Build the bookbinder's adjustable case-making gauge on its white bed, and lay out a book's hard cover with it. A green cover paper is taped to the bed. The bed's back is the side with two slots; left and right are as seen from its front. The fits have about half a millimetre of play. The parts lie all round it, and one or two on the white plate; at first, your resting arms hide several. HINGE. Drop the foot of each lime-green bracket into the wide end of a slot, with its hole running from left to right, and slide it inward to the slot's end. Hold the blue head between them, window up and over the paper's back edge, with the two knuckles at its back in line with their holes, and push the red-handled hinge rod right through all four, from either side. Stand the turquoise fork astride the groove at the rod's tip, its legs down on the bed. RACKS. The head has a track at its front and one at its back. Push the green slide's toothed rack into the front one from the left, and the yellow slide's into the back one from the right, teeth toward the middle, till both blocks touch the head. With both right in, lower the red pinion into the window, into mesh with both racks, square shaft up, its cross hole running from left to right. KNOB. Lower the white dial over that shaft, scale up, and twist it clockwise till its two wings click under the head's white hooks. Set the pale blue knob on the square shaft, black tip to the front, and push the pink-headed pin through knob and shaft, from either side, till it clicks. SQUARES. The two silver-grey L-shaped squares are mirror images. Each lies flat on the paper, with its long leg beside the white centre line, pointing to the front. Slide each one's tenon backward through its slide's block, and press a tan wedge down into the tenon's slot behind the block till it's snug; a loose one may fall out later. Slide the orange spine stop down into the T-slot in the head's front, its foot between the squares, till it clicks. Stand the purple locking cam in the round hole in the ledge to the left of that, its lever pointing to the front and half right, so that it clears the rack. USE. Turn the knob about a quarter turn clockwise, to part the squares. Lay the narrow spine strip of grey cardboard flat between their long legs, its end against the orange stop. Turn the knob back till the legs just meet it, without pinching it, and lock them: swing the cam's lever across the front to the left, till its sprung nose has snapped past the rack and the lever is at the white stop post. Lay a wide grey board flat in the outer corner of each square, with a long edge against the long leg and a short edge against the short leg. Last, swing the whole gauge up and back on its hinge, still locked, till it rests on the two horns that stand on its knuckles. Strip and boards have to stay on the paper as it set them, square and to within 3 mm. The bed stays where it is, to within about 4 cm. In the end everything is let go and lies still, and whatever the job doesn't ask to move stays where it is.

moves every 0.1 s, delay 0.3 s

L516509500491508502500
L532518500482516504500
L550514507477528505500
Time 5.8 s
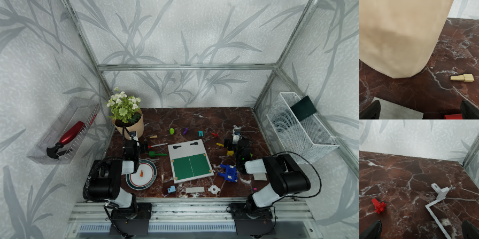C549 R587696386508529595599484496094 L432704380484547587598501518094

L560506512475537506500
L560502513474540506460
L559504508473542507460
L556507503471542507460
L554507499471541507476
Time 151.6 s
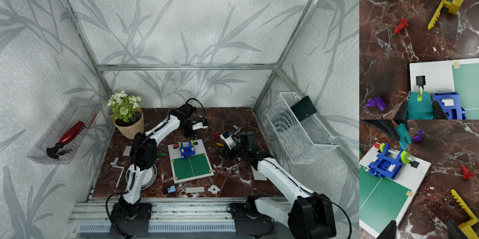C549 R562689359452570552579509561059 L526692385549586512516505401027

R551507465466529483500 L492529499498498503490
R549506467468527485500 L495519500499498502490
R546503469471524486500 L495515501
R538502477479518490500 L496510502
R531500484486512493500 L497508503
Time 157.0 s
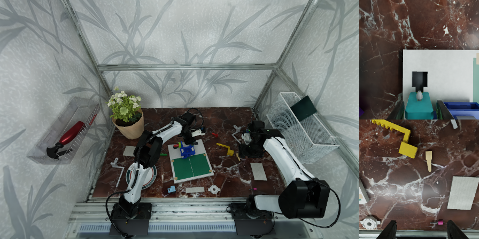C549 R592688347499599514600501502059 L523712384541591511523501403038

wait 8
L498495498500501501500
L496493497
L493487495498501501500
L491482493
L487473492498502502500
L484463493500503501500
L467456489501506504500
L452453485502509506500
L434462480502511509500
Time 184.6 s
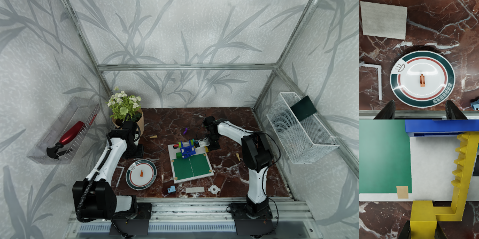C549 R547714372491600498479500598024 L441688345499599513600500502059

R477502497
R476503497
R474503496
R474503496
R474503496
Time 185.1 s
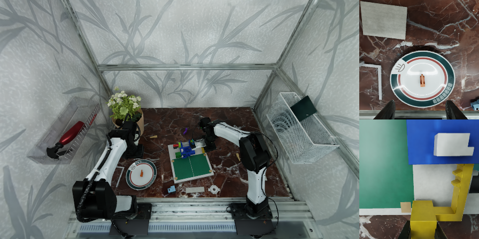C549 R540714370491600499479499598024 L441688345499599513600500502059

R474503496498499502490
R478503497498498503490
R482503498499498503490
R488503498499498503490
R491503499499498503490
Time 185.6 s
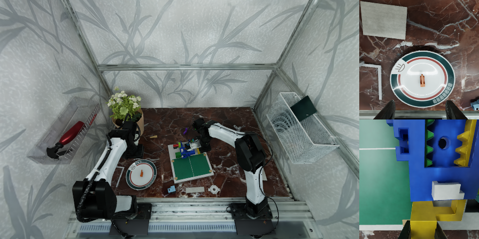C549 R533714369492600498479500598024 L441688345499599513600500502059

R492503499499498503490
R492503499499498503490
R492503499499498503490
R492503499499498503490
R492503499499498503490
R493502500499498502490
R495501500
R497500500
hold
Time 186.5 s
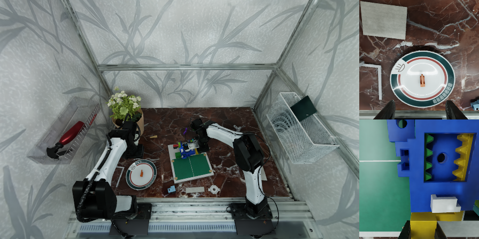C549 R531715368490600498478500598024 L441688345499599513600500502059

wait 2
R497499500500500501490
R493499500500500502490
R492499500
R491499499
R492499499
R492499500
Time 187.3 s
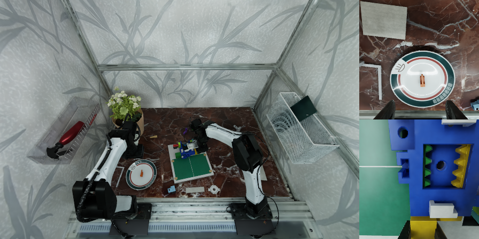C549 R529715368489599497477500597024 L441688345499599513600500502059

R493499500
R493499500
R493499500
R493499500
R493499500
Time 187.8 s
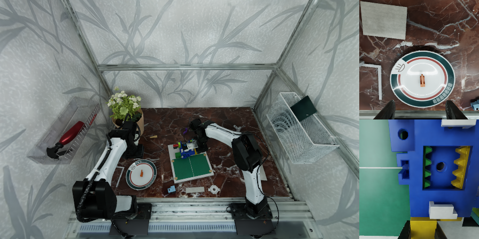C549 R529715368489599497478501597024 L441688345499599513600500502059

R493499500
R494499500501499502490
R494499500501499502490
R494499501501499502490
R494499501501499502490
R494499501501499502490
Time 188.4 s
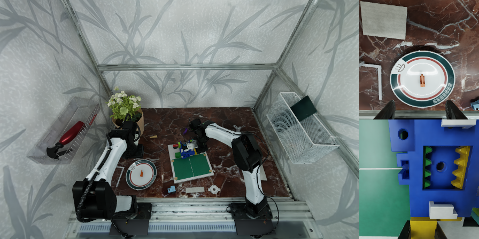C549 R529715368489599497478501598024 L441688345499599513600500502059

R495499501501499502490
R495499501501499502490
R495499501501499502490
R495499501
R495499501501499502490
R497499501501499501514
R499500500500500501513
R499500500500500501512
R503501503
R503501503
R503501503
R503501503
R503501503
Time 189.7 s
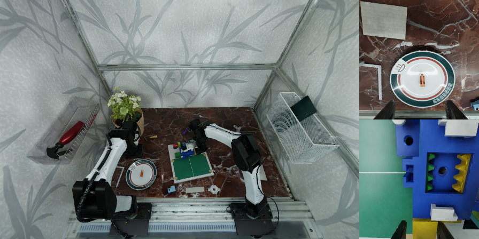C549 R528714367489599496477501597035 L441688345499599513600500502059

R503501503
R503501503
R503501503
R503501502
R502501502
R502501502
R503501500
R503501499
R503501498
R503501498
R503501498
R506498495498500497500
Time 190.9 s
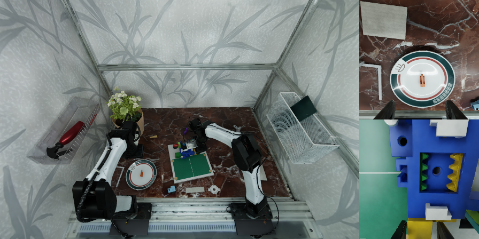C549 R527714368487599498478500598035 L441688345499599513600500502059

R508494493497500497500
R509487493497500496500
R511480492496501496500
R514468498497505498500
R519460504499510500500
R542463523501524502500
R563469541503537505500
R580482550501547505500
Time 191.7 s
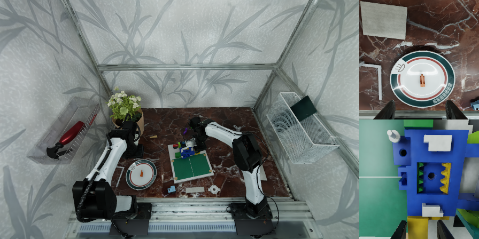C549 R525710369483598497478499598036 L441688345499599513600500502059

R582495548500551506500
R578504540498549506512
R574507538497548507512
R568512538498543505506
R565520539499539504500
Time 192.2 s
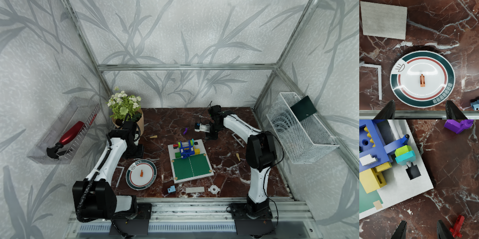C549 R549701389469594514529495595041 L441688345499599513600500502059

R545532520495526499500
R526544502490514496500
R514540489489508494500
R511530486490505493500
R512520487492505493500
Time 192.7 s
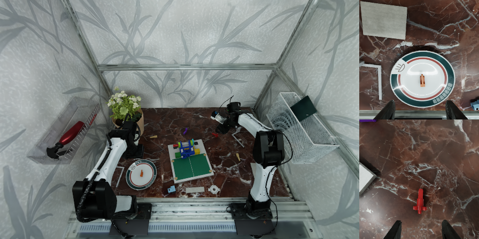C549 R566702404466589531562496578047 L441688345499599513600500502059

R513516490493505493500
R514516489492505493500
R515517488492505493500
R514516488492505493500
R513515489493504494500
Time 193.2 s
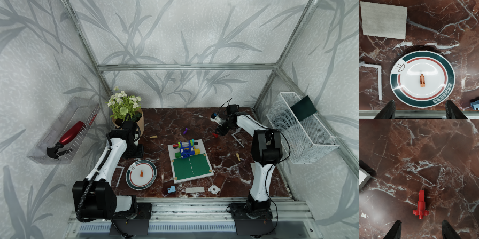C549 R566707404466589529564499577047 L441688345499599513600500502059

R511511492495503495500
R508506496497502497500
R505501499
R502499501
R500498502
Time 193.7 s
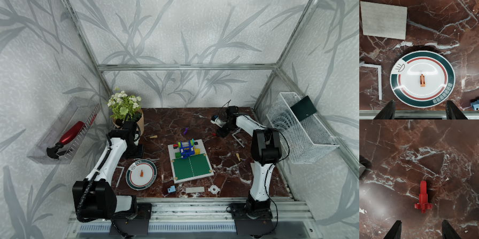C549 R568711401472593524566501575047 L441688345499599513600500502059

R500498502
R499498502
R499498502
R499498502
R499498502
R500498502
R499498502
R499498502
R498503505502499500500
R496507509503499500500
R494514510503499500500
R493520510
R494520507
R493520505
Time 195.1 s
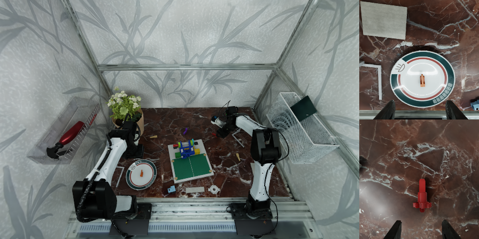C549 R569712401473593524566500575047 L441688345499599513600500502059

R493516501500500500500
R493515498
R494511497
R495508496
R495506497
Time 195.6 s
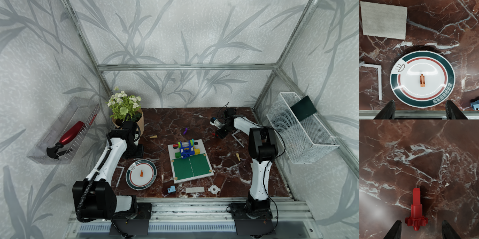C549 R568718404473593526567499574047 L441688345499599513600500502059

R495506497
R495506496
R495506496
R496505496
R498503498
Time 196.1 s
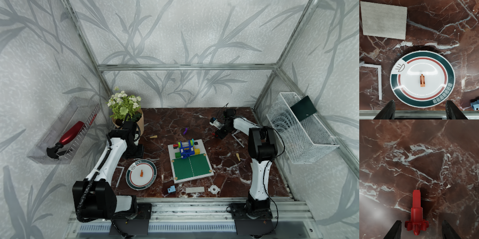C549 R568719404473593526567499574047 L441688345499599513600500502059

hold
hold
hold
hold
R501501500499500500460
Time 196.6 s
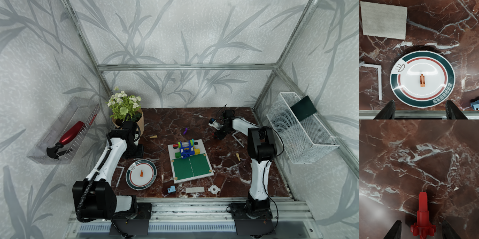C549 R566720403472593525566500575047 L441688345499599513600500502059

R501501500499500500460
R501500500499500500472
R501500500499500500474
R501500500499500500474
R501500500499500500474
hold
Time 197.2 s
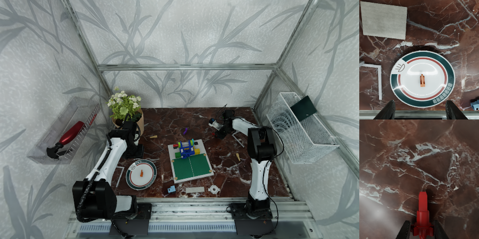C549 R566721403473593525566499575027 L441688345499599513600500502059

hold
hold
hold
hold
R497491499500499502490 L520496504497501492500
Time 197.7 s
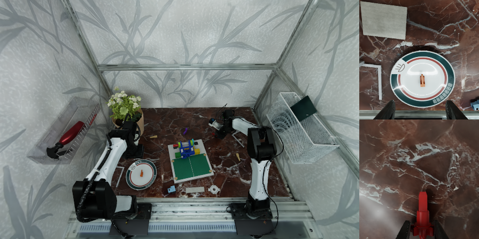C549 R566721403473593524566500575027 L441688345499599513600500502059

R494483497500498503490 L540491508495501483500
R475461492505492513490 L563483518493504472500
R457440489512487523490 L579477523491507464500
R440426480520482532490 L584472527490509458470
R429417474526479538490 L585469527489510455470
R424420469528477541490 L582468527488509453483
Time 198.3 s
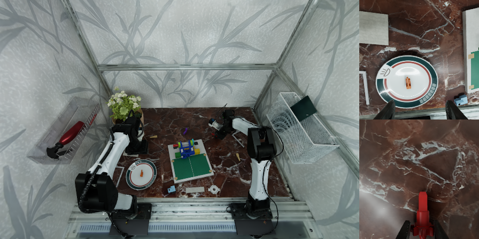C549 R564719400466592521564506576027 L454684352518598510598482499059

R425426468527476542490 L582467527488509453500
R430433465525478540490 L581470529489509456500
R434435464523480538490 L580471531491508459500
R442439466520483532490 L576484525493507468500
R449443470517486526490 L570496519496505475500
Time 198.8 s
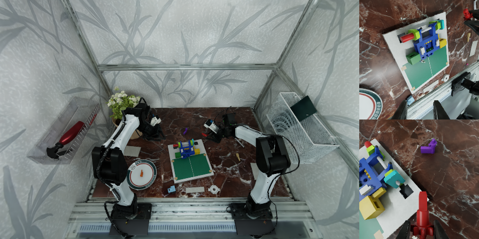C549 R543701387431567526544511589027 L479675367560580499580440493030

R462453475514490519490 L551505504496504485500
R472463477510492513490 L534509496496503492500
R483470485508495509490 L517509495496502495500
R491473492507497507490 L508507497496501497500
R495475495507498506490 L505504499497501497500
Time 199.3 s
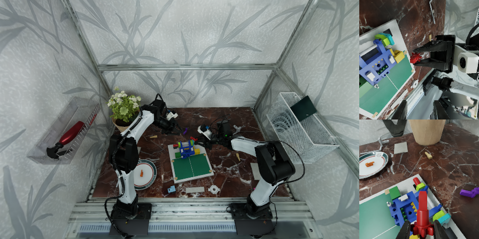C549 R524692374411542519525510596027 L504674374580560490559420492030

R496477495507498506490 L505504498497501497500
R497477495507498506490 L505504498497501497500
R497477495507497505490 L505504498497501497500
R496479496507497505490 L504505498497501497500
R497486498505498503490 L503504498498501498500
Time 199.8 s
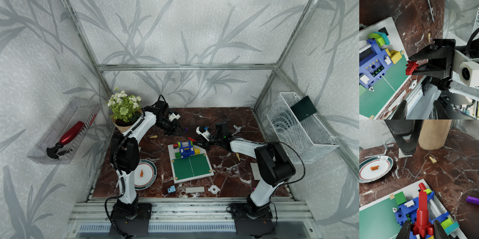C549 R521690372410539518524510597027 L506675373580559489558419492030

R498495498 L502502498
R500502499
R500503499
R500502500
R500502500
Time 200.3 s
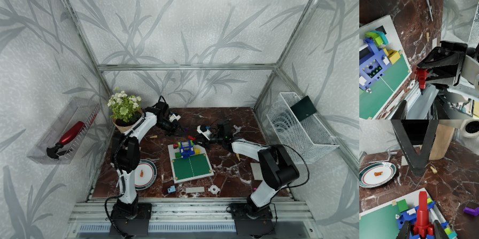C549 R520684371408534518521505598027 L507676373582556487556417494030

R501502500
R501502500
R501502500
R501502500
R501502500
R501502500
R501502500 L505501504502498500500
L511503507504497499500
L517506505504497499500
L521505502505497499500
L519503500505498500500
L515501500505498501500
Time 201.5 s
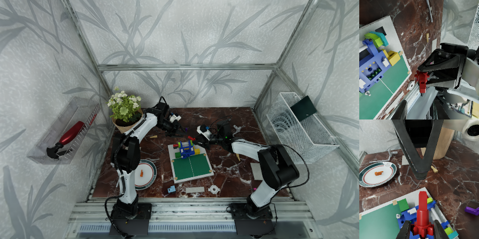C549 R520685371408534518521505598027 L509678373582556487556417495030

L510496502506499501500
L507495501505499501500
L503494502505499501500
L501494502504499501500
L500493503504498501500
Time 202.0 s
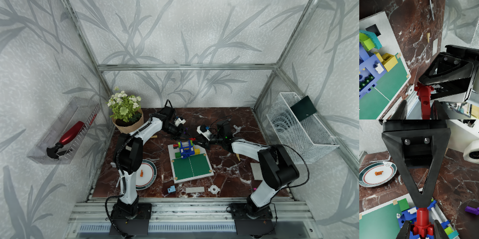C549 R520685371408534518521506598027 L516683371582555487555417496030

L500492503504498501500
L499492503504499501500
L499492502505499501500
L500492502504499501500
L500492501504499500500
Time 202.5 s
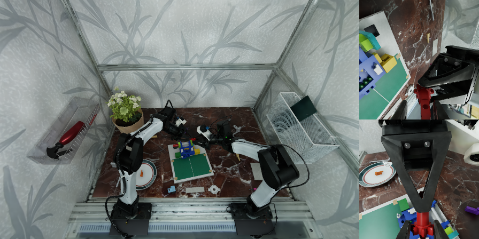C549 R520685371408534518521505598027 L516684371582555487555417496030

L500496501
hold
L500503500
L500503500
L500502500
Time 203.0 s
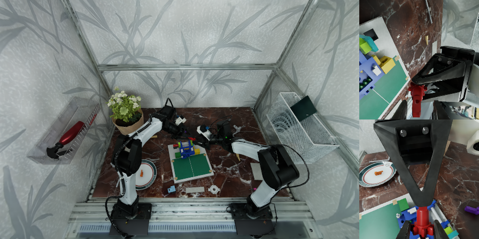C549 R520685371408534518521505598027 L516681372582556490556417493030

L500502500
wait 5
L500502500
L501503499500502500500
L501503499
L501503499
L501503499
L501503499
L501503499
L501503499
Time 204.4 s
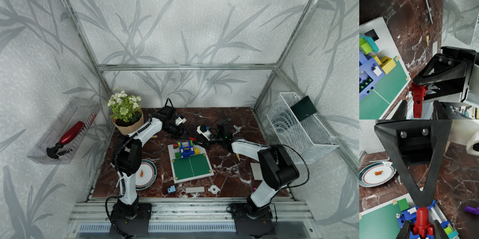C549 R520685371408534518521505598027 L516681372582556490556417492030

L501502499
L501502499
hold
L501498500
L501497501
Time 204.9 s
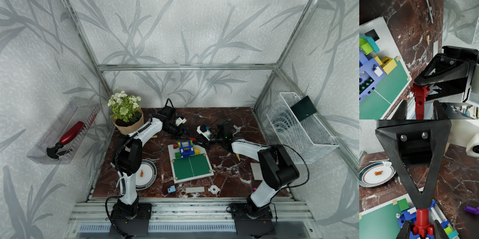C549 R520685371408534518521505598027 L516682371582557489556418492030

L501497501
L501498500
hold
L500500500499500499470
L500500500499500499470
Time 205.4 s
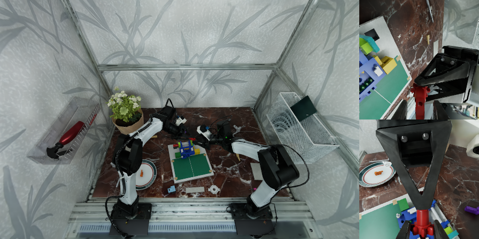C549 R520685371408534518521505598027 L516682372582557489556418492030

L500500500499499500488
L500499500500500499492
L500499500500499499492
L500499500500500499492
hold
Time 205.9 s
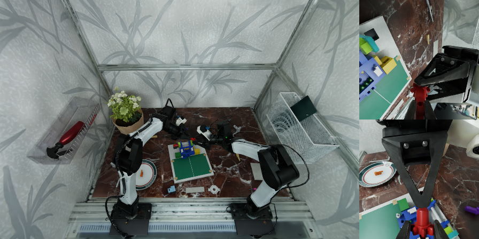C549 R521685371408534518521506598027 L516682371582557489556418492009

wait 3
R500500500500500500515
R500501499499499500515
R504500498499499500513
R508499497
R514500494497499499500 L497504498500500503492
R520499492496500498500 L495506496501501505492
R533501487490506493500 L490513492506509510492
R543504482484512489500 L486519488510516516492
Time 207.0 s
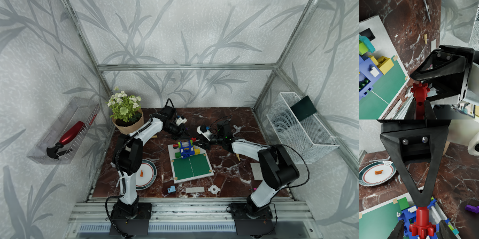C549 R521685371408535518522506597041 L517681371583555488554416492009

R557509476477522483500 L484523489517525522492
R567515472472530477500 L483525490521531526492
R569518470469534475519 L482525491523534528492
R567519469468536474519 L481524492524535529492
R564521469468537474511 L480523495524535529492
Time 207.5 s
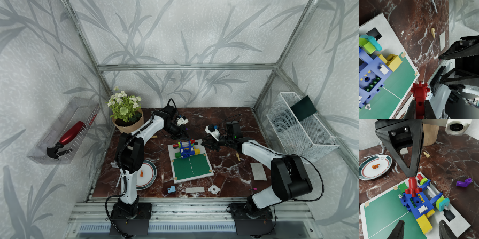C549 R536684367416547527537514592041 L515684370575564483559424475009

R563517471469537474500 L480522498525535529492
R562509474471537475500 L482521499524534529492
R562504475473537475500 L484519500524532528492
R562502473474536475500 L486516500520526524492
R563502471475535475500 L487513502516521520492
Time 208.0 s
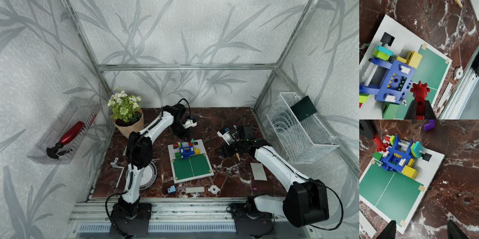C549 R559688358448578535576523561059 L515689370548586483556455431009

R562501472477532477500 L486511505514517518492
R560502474478529479500 L487511505513516517492
R550503480482523485500 L488511506513516517492
R540502485487517489500 L489511506513516516492
R524500491492510494500 L492513505513515515492
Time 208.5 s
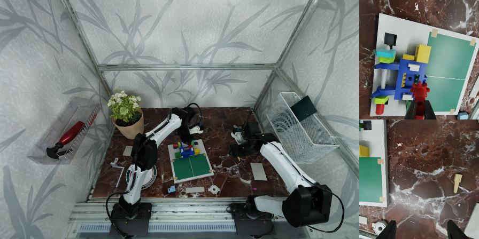C549 R582688350488596524598508517059 L514693369525597493537484409009

R511498497496505497500 L493514505512514514492
R504497500498502498500 L494518504509509511492
R503497500 L495520505506505507492
R503497500 L492519503503502506492
R503497500 L490516501502501506492
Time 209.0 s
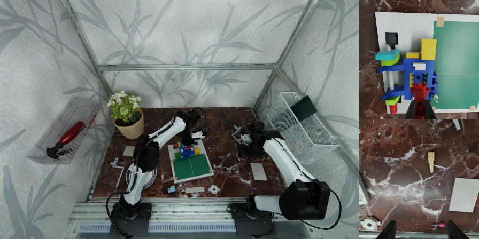C549 R591689347498599516600502503059 L514697369514599501523498403009

R503497500 L491509502502501505492
R503497500 L491505502502501505492
R502498500 L492500504503501505492
L492500503503501505492
L492499502502501505492
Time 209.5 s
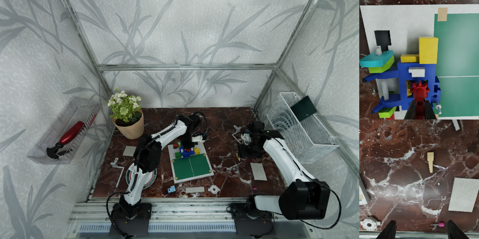C549 R591688347498599516600501503059 L514704368512599501521499402009

L491500502502501505492
L492500501502501504492
L494499500501501504492
L495499499
L497498499
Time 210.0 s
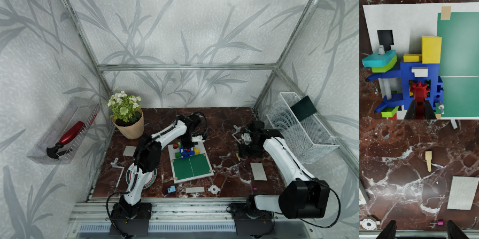C549 R592688347499599514600500502059 L514704369510599503520501402009

L499498499
L501498500
L502498500
L502498501
L502498501
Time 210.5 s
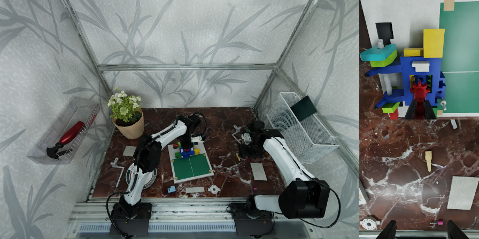C549 R592688347499599514600500502059 L512704369506600503519502402009

L502498501
L502499500
hold
hold
hold
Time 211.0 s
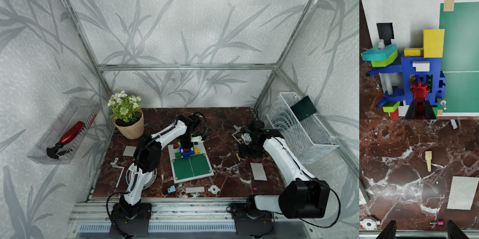C549 R592688347499599514600500502059 L512704369507600503519502402009

L501500499499500499492
L501501499
L501501499
L502501499
L501501499
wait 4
L501500501
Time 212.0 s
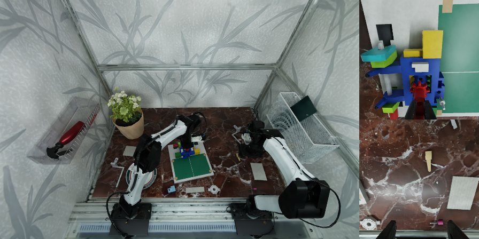C549 R592688347499599514600500502059 L512704369507600503519501402009

L501499502
L501499502
hold
L499505499
L498508498
L499509499
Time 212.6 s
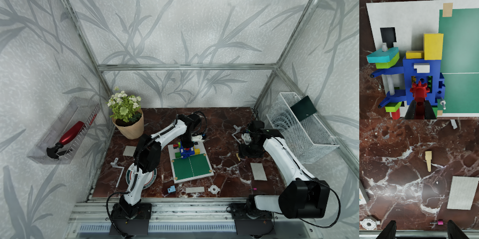C549 R592688347499599514600500502059 L513702369509600504519502402009

L498511498497500502492
L498513498497500502492
L498514498497500502492
L498513498497500502492
L498513498497500502492
L498514498497500502492
L498514498497500502492
L498511499498500502492
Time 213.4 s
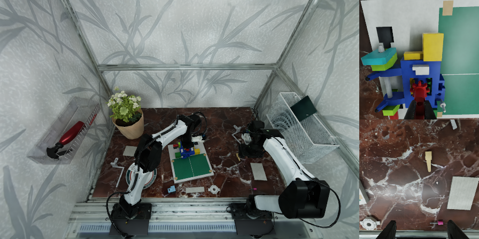C549 R592688347499599514600500502059 L513704369508600502519501402009

L498509499
L498508499
L498507499
L498508499
L498507499
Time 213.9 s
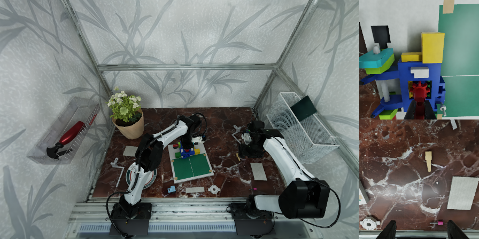C549 R592688347499599514600500502059 L513706369507600501519499402009

L498506499
L498504499
L499503500
hold
hold
hold
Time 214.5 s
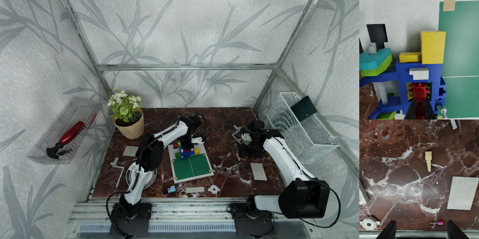C549 R592688347499599514600500502059 L513708368506600500519498402009

L499503499501499500492
L499504499502499499492
L499502499
L498502500
L499502500
L499502500
hold
